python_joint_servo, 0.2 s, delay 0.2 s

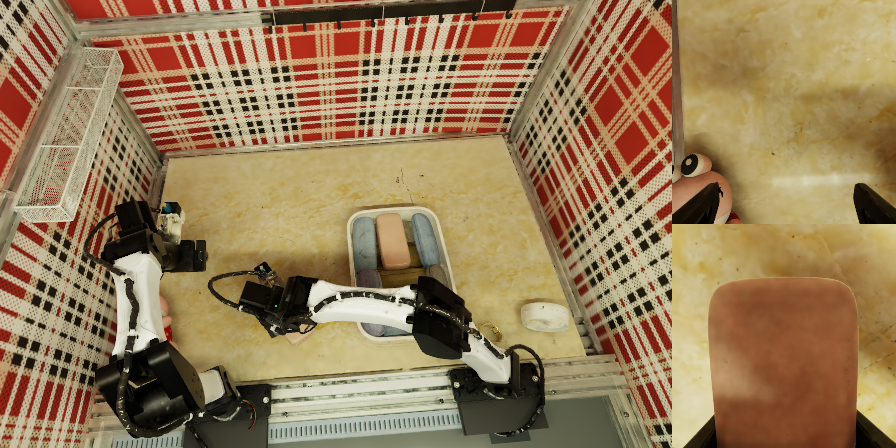R joints 73 128 110 -55 16 40, 185 163 88, 33 18 -93, 51 -86 1, 70. L joints 20 77 65 -55 9 20, 299 383 172, 41 -3 -91, -5 -100 1, 89. Camera -115 46 977, 51 -2 -86, -7 -100 -2
right.servo_j([1.275, 2.243, 1.917, -0.960, 0.280, 0.690])
right.gripper.move(0.070)
left.servo_j([0.346, 1.349, 1.139, -0.968, 0.161, 0.353])
left.gripper.move(0.089)

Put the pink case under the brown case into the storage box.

right.servo_j([1.254, 1.994, 1.669, -0.932, 0.372, 0.774])
right.gripper.move(0.029)
